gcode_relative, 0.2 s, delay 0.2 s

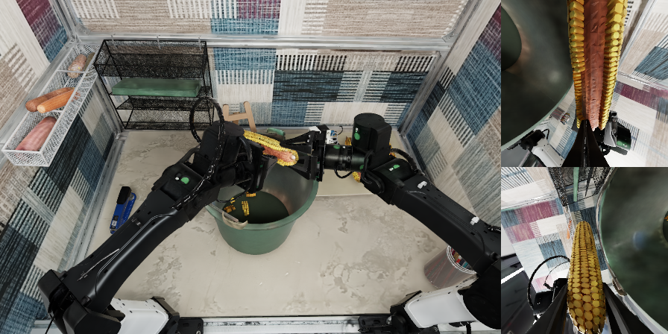R 312 -3 351, 26 95 -17, -25 -10 -96, 47. L 292 32 355, 58 -69 -44, 47 -15 87, 0. Camera -147 94 885, 62 -2 -79, -2 -100 1

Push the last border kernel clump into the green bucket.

T1 G91 G1 X0.0 Y0.0 Z0.0 A0.0 B0.0 C0.0 S2.6
T2 G91 G1 X3.4 Y-2.9 Z-0.8 A-0.4 B-0.1 C-0.9 S0.0
